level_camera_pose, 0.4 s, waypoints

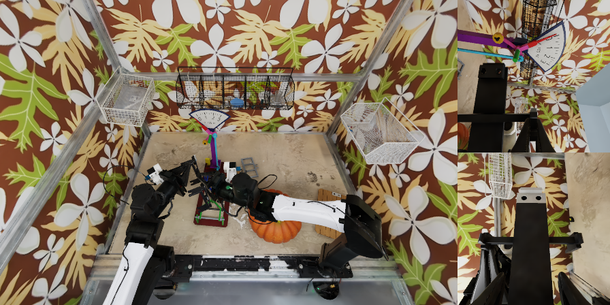R -96 600 351, -87 16 47, 15 99 -7, 56. L -145 551 381, 48 -1 88, -14 -99 6, 6. Camera 881, 0 78 63, 100 0 0
R476650338413516547515599493056 L464638345548499588486401506006

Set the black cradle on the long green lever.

R475650338413516547515599493057 L464638345548499588486401506000
